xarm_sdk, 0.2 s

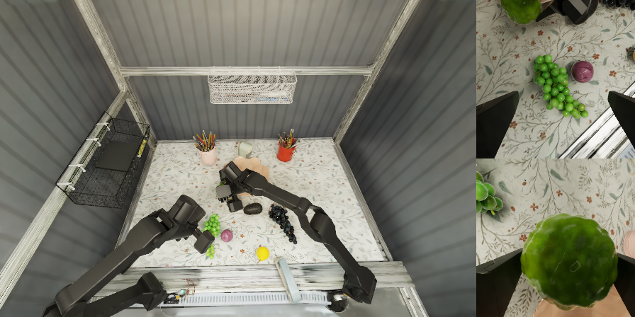R 378 120 105, 29 52 -81, 85 25 46, 70. L 191 196 194, 38 -33 -86, -68 -74 -1, 86. Camera -69 56 898, 63 -1 -78, -3 -100 -1
right.set_servo_cartesian([378.0, 119.9, 105.0, 150.2, -21.6, 118.0])
right.set_gripper_position(690)
left.set_servo_cartesian([191.3, 196.5, 194.1, -179.4, -30.1, -42.9])
left.set_gripper_position(850)

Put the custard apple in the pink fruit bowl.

right.set_servo_cartesian([402.2, 94.2, 148.5, 147.7, -28.4, 112.8])
right.set_gripper_position(474)
left.set_servo_cartesian([191.3, 196.5, 194.1, -179.4, -30.2, -42.7])
